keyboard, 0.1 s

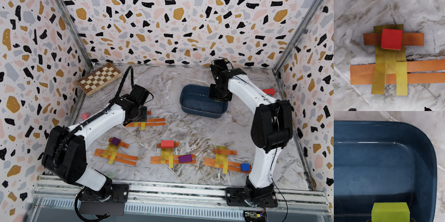R 234 775 566, 9 95 31, 97 -1 -24, 28. L -155 776 472, -5 89 45, 100 4 2, 55. Camera 893, -2 84 54, 100 2 0

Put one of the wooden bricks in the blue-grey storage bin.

R> w3 x11 L> a1 w2 x1
